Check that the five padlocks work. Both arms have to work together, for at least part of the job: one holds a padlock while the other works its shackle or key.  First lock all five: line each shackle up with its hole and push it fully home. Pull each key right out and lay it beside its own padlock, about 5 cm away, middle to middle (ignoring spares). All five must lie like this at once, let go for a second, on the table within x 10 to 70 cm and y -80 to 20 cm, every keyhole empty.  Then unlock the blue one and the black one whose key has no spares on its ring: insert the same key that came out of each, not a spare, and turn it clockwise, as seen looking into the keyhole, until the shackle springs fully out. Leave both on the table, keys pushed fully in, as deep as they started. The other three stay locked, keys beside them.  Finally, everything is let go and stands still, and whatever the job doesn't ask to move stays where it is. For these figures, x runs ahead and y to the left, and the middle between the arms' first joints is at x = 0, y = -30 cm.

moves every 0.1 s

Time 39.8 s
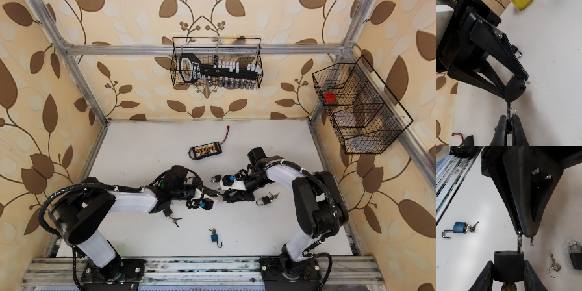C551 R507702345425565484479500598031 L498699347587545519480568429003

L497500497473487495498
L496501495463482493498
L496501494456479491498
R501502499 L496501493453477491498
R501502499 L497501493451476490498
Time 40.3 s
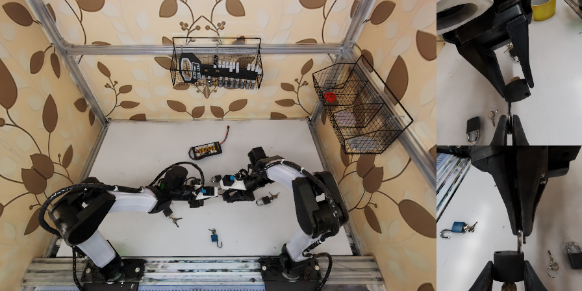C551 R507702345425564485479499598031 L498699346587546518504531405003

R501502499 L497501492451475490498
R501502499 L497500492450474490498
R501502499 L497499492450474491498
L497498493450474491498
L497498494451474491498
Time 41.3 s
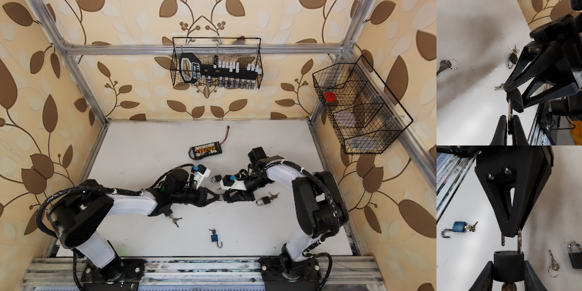C551 R507702345425565484479500598031 L499698344587546516549423458003

L498495497451474492498
L498495498458477493498
L498496499465480494498
L498497499478486497498
L498498500488491499498
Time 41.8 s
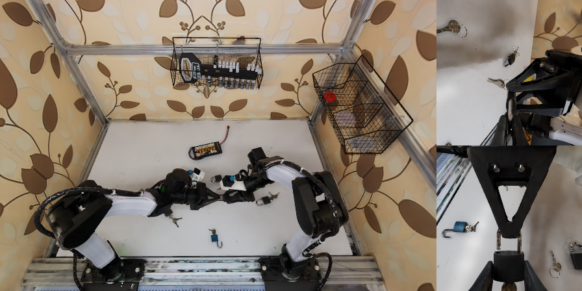C551 R507702344425565484479500598031 L500697343588546516545411507003

L498498500495495500498
L498498500498497501498
L498498500
L498498500
L498499500
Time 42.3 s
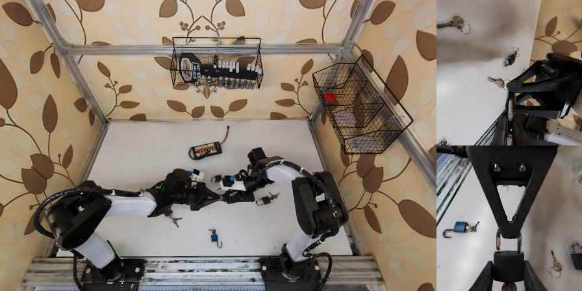C551 R507702344426565484479501598031 L499697343587546516545412512003

L498499500
hold
hold
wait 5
L504501501
L508503502499499499498
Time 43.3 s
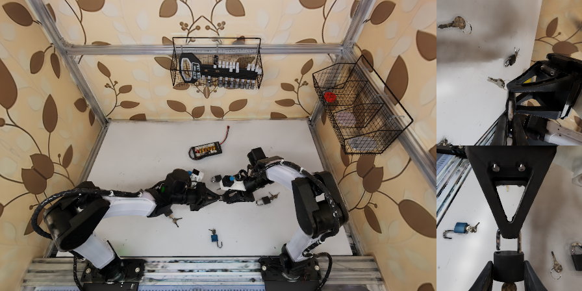C551 R506702344425564483479501598030 L499697343587547517546412512003

L513506503498498499498
L519508504497498498498
L522509505497499498498
R497497499 L523509504497499498498
R494495498500499503490 L518507502499500499498
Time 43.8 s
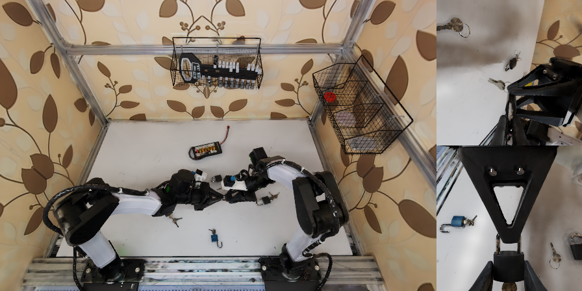C551 R509703345428568486481501598030 L503699344586548518546412514003

R492494498500499505490 L515505501501502499498
R491492497500498506490 L513504500502502499498
R490492497500498506490 L513503500503503499498
R490491496499498507490 L513503500503503499498
R489491496499498507490 L513503499504503499498
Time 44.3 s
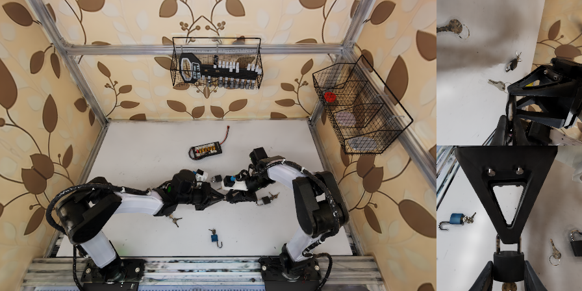C551 R510704345430570486482502598030 L503700345586548518546412513003

R489491496500497507490 L513503499504503499498
R489491496499497507490 L513503499504503499498
R489491496499497507490 L513503499504503499498
R489490496500497507490 L513503499504503499498
R489490496500497507490 L512502499504504499498
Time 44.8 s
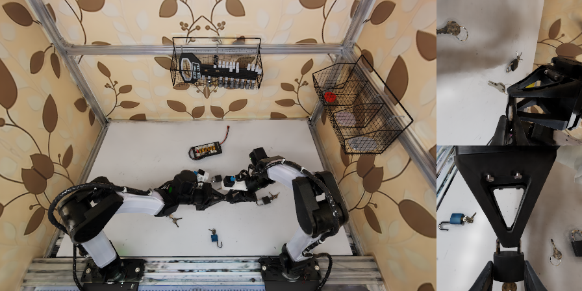C551 R510704345430570486482502598030 L504701345585548519547412510003

R490490497500498507490 L511502500504504499498
R490490497500498507490 L510501500504504499498
R490490497500498507490 L510501500504504499498
R490490497500498507490 L510501500504504499498
R490490497500498508490 L510501500504504499498
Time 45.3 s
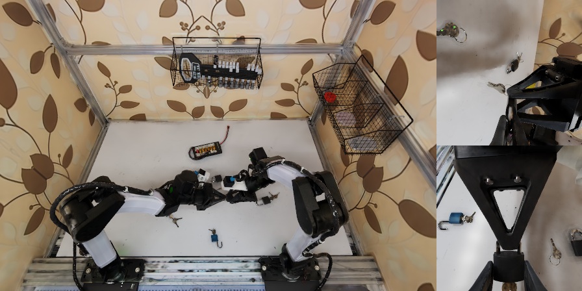C551 R510705346430570486482502598030 L505701345585549519548413508003

R490490496499498508490 L510501500503503498498
R490490496499498508490 L510501500501502498498
R489489496499498508490 L510501499500502498498
R489489496499498508490 L510500499498501498498
R489489496499498508490 L505498498498501498498
R489489496499497508490 L500495497497500497498
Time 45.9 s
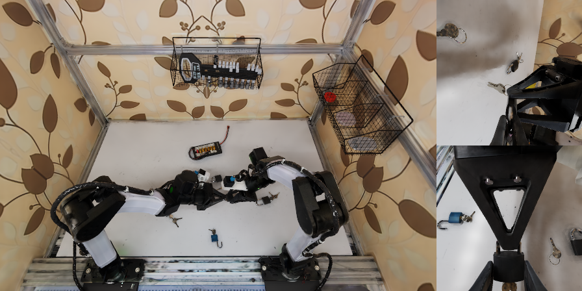C551 R510705346430571487482501598030 L505701345585548519548413508004

R489489496499497508490 L493492496497500497498
R489489496499498508490 L487489494497500498498
R490489496499498508490 L483487493497500497498
R494491499501498507490 L482486493497501497498
R499495500502499504490 L488490494498502497498
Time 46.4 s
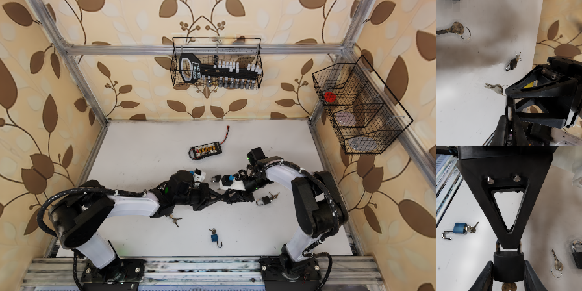C551 R506702344425564484481502598030 L501698344585548521547412510004

R503499501 L492495495498503498498
R505502501502499498490 L495499495498503498498
R505503501502499497490 L496499495498503498498
R505503501502500497490 L496499495498503498498
R505503501502500497490 L496499495498503498498
R505503501502499497490 L496499495498503498498
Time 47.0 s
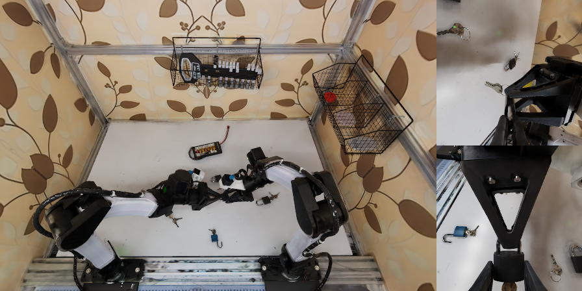C551 R505701344424563483480502598031 L500697344585548520547412510004

R505503501502500497490 L496500495498503498498
R505504501502500496490 L497501495498503499498
R506505501502500496490 L497502495498502499498
R506506502502500495490 L498502496498502500498
R506506502502500495490 L498503496
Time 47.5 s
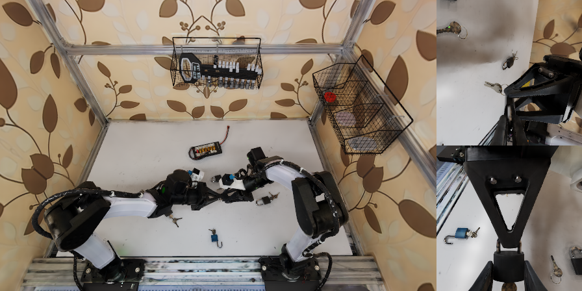C551 R505700344423562483480502598031 L500696344587546520545411509004

R506506502502500495490 L498503496498502501498
R506507502502500495490 L498503497
R506507502503500495490 L498503497
R506507502502500495490 L498503497
R506507502503500495490 L498503497
R506507502503500495490 L498503497
R506507502502500495490 L499504497
R506507502502500495490 L501505497
R506507502502500495514 L503506498
R506507502503500495514 L506507498
R506507502502500495513 L506507499
